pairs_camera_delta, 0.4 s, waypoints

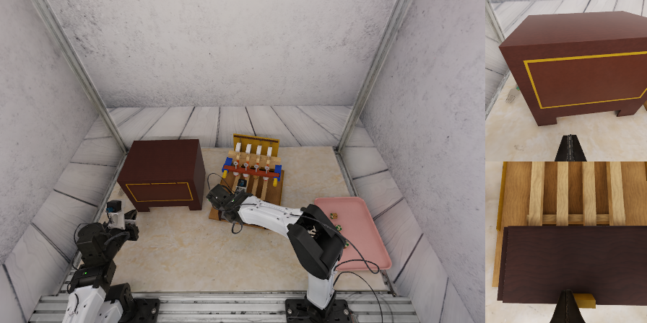R -13 190 882, 8 17 98, 98 17 -11, 0. L -380 181 793, 8 -50 86, 100 6 -6, 0. Camera 881, -1 -67 -74

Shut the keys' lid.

R: position x=-6 y=-19 z=-19 rotation rx=+4.1 ry=-3.7 rz=-2.9 | L: position x=-49 y=-9 z=+0 rotation rx=+3.7 ry=+0.4 rz=+1.0
